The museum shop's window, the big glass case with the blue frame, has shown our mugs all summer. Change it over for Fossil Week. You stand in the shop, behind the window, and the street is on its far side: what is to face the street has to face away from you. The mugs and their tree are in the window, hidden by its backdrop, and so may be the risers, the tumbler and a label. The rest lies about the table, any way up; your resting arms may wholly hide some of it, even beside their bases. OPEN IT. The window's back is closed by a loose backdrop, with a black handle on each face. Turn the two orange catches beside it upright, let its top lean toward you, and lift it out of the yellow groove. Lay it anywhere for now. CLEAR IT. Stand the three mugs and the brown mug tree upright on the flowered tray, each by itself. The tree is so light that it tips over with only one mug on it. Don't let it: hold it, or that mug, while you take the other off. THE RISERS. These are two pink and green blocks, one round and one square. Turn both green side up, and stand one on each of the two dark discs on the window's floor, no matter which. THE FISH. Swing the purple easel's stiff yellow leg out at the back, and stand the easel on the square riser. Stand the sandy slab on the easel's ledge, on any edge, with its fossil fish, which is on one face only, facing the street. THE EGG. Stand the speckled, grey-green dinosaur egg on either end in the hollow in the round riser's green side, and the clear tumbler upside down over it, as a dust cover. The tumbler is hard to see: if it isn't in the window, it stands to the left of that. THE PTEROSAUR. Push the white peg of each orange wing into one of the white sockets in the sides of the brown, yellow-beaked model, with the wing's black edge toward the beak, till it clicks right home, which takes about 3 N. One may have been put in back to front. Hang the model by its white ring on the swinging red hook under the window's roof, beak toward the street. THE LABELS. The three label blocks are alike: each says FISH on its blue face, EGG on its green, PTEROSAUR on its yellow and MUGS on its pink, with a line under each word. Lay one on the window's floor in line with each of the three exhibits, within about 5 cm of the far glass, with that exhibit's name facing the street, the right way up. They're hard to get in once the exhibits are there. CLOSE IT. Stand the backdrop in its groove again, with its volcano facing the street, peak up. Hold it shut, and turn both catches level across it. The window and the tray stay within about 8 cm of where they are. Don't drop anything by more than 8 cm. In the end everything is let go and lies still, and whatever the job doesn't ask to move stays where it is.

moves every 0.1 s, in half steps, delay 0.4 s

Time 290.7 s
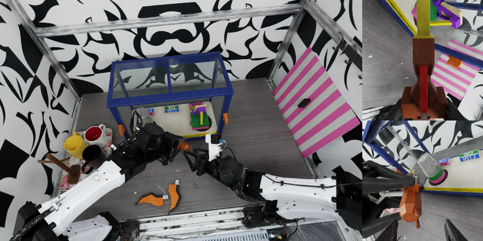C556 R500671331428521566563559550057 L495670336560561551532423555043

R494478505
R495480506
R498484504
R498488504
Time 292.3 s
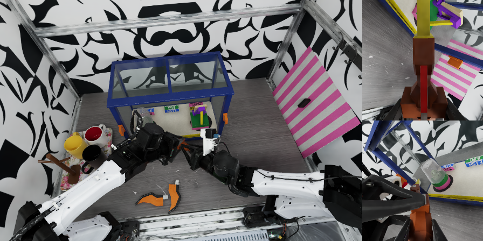C556 R497668334427517566561560551025 L495670336560562551533423555043

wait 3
L500500500500498500529
L500500500500498500529
L498502500500500500526
L500500498
hold
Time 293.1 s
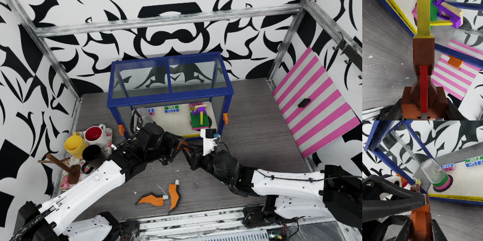C556 R497668334427517566561560551025 L495670336560562551533423555046

hold
hold
L490494495
L481488490500498500500
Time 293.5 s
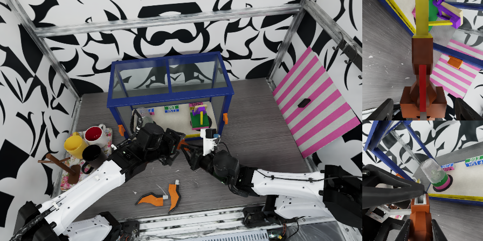C556 R497668334427518566561560551025 L495670336560562551533423555072

L470476479
L462464471
L464464473
L470472477
L502508496515520513500
L529540515530538525500
L495516486551556537500
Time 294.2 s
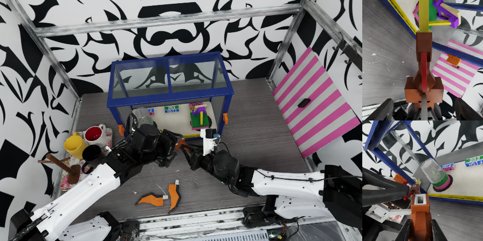C556 R497668334427518566561560551025 L492666333560561552532422554072

L452486450564568546500
L426474423570578550500
L423484415571582556500
L435568414552594571500
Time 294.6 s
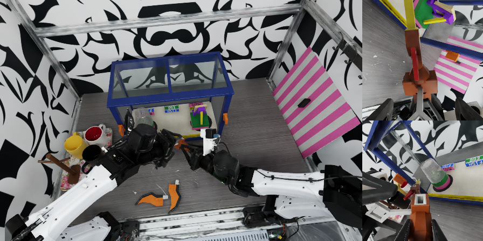C556 R497668334427518566561560551025 L493668333561561549545421542072

L441642415533600585500
L441674415525608582495
L442670409526616571495
L446644409536620553500
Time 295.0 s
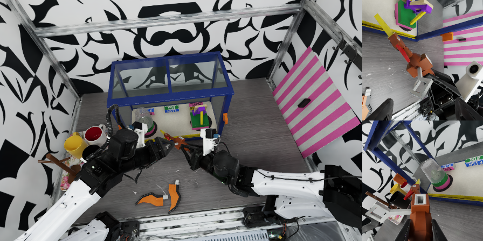C556 R497668334427518566561560551025 L481660323566557549569428492072

L453620414543624542500
L461600420549626532500
L464586427552626527500
L468572435549616518500
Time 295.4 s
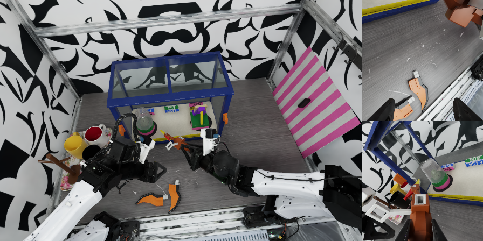C556 R497668334427518566561560551025 L471686312557578526576461448068

L469560439543604514500
L484556448531580509500
L498554454520560504500
L513554463508536501500
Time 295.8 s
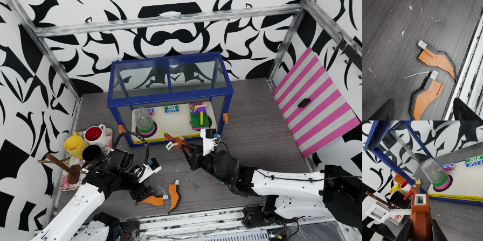C556 R497668334427518566561560551025 L464700303553584511539488409068

L524550476500520498500
L519536484498508498500
L511522493
L503512494
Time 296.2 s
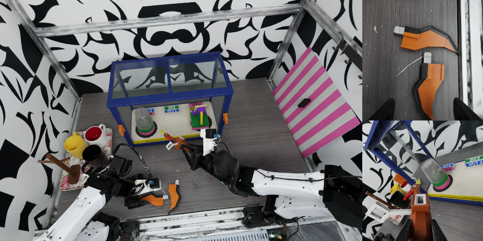C556 R497668334427518566561560551025 L461708298552586506507502400068

L499510490
L497512486494498499500
L495512484492498501500
L495510486492500501500
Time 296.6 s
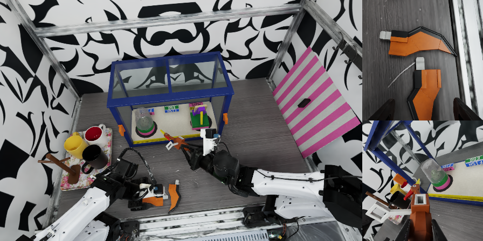C556 R497668334427518566561560551025 L464711298553585505503504400068

L497506490
L499504492
L499504492
L499504494
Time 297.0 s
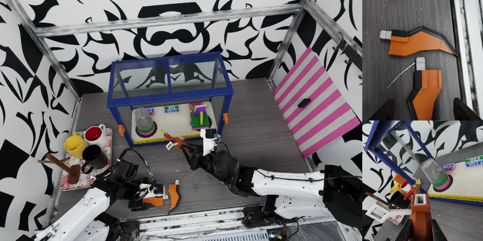C556 R497668334427517566561560551025 L464712298553585504503503400068

L500502496
hold
hold
hold
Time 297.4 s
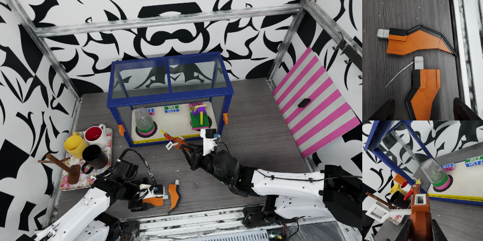C556 R497668334427517566561560551025 L464713297552585503503501400068

hold
L506504503502500498500
L512510505504498496500
L521524508504498496500
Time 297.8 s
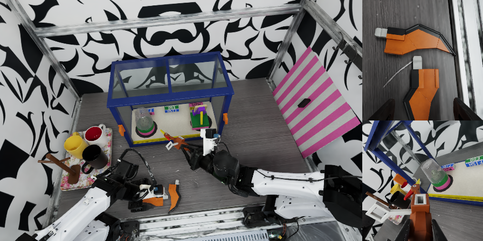C556 R497668334427517566561560551025 L464713297552585502503501400068

L531530511505498494500
L531532513504498496500
L529530515506496497500
L521522516506496497500
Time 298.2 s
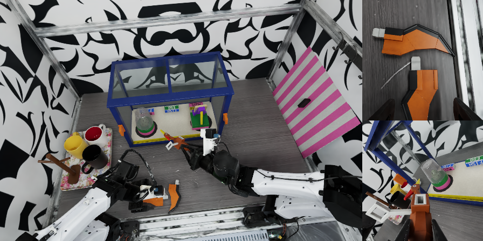C556 R497668334427517566561560551025 L465715295553585501502500400068

L518514520508496497500
L512506521508496499500
L509502517508496499500
L503500516508496499500
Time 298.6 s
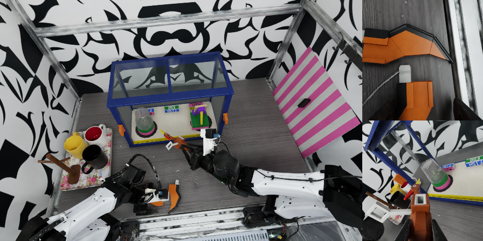C556 R497668334427517566561560551025 L468721294553585498501497400068

L501500514506496501500
L501498512506498501500
L501498512506498501500
L499498512506498501500
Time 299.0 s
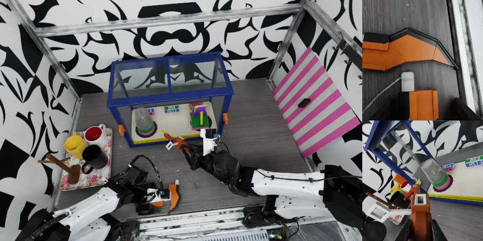C556 R497668334427517566561560551025 L470722295554584499501498400068

L499500510
L499500506
hold
hold
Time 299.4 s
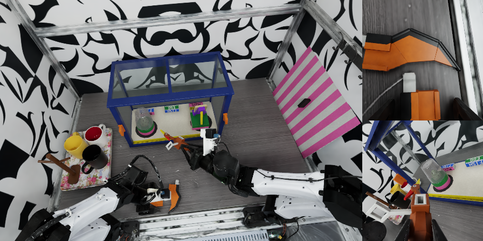C556 R497668334427517566561560551025 L470722295555584500501499400068

hold
hold
R502490500499514512490 L500500498500500500460
R502478500498530524490 L500500498500500500460
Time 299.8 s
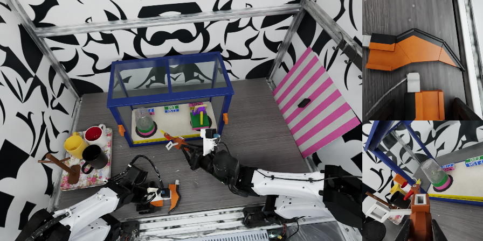C556 R497668334427517566561560551025 L470722296554584502502501400068

R495474488494546542490 L493484489494500503460
R490478477490556551490 L486470477489500507460
R490476473487558557490 L490442479489502507460
R494466477485558561490 L499422490496502504460
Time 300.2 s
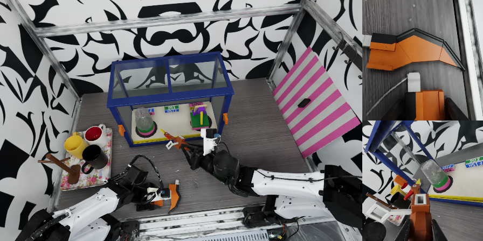C556 R496666334429514569561562550025 L470721297555584503502502400043

R497468486488546551490 L505402506497494494490
R497480488491534537490 L505394514497484486490
R506494497494522522490 L501398534497468468490
R508502501495516512490 L503404552498454452490
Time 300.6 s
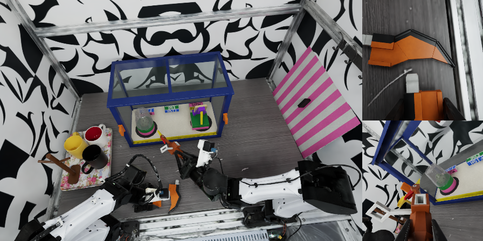C556 R490666326441505581555576535025 L469715295554584501502500400043

R508504503496510504490 L496394566503448438490
R504508500498506500490 L496376574510450431490
R500510498 L494374572519460437490
R498510498 L496380564525474446490
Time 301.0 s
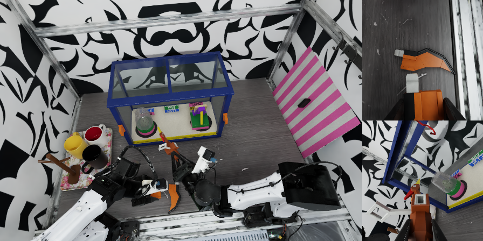C556 R490662325451498587545585527025 L469700302562577514518503402043

R496512498 L530400553517488465490
R496510500 L556412549512496481490
R498506500 L567426536507504491490
L555438537508502495490
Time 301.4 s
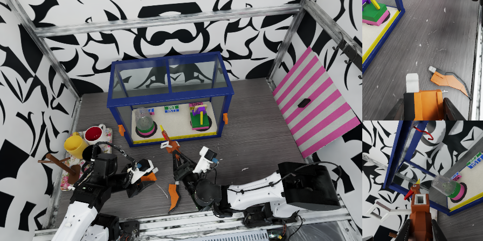C556 R490662325454498589545586525025 L465685313573555539546502411043

L527454530510498495490
L512464525510496497490
L506466521510496497490
L507466517512498497490
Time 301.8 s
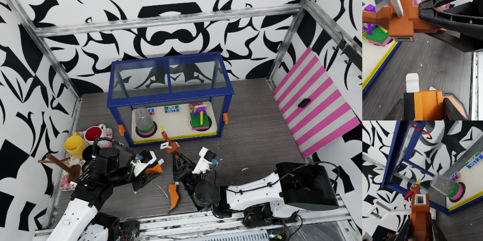C556 R490663325454498589546585525025 L474677316578551537543499410043

L507466517512500495490
L505468514510500495490
L505472512510500497490
L503482508506500499490
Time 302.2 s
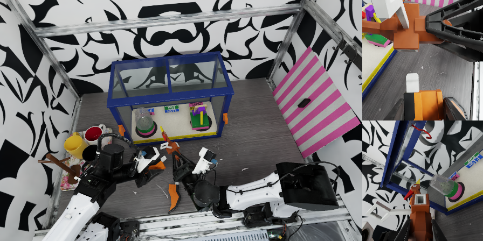C556 R490663325454499589546585525025 L475677318577551538545498411043

L502494504
hold
hold
hold
